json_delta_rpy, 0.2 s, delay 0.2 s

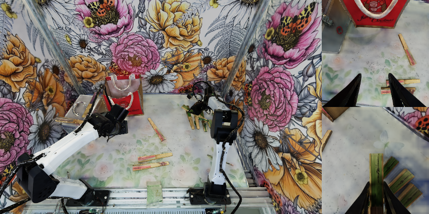R 518 -278 70, 35 49 -80, 74 -67 -8, 28. L 297 159 192, 50 3 -87, 13 -99 4, 59. Camera -134 -59 878, 65 -1 -76, -1 -100 0

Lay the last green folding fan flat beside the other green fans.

{"right": {"position": {"x": 11.3, "y": -5.5, "z": -0.7}, "rotation": {"roll": 0.2, "pitch": 0.0, "yaw": -3.1}, "grip": 0.25}, "left": {"position": {"x": -2.1, "y": -15.7, "z": -7.0}, "rotation": {"roll": 0.1, "pitch": 0.1, "yaw": 1.3}}}
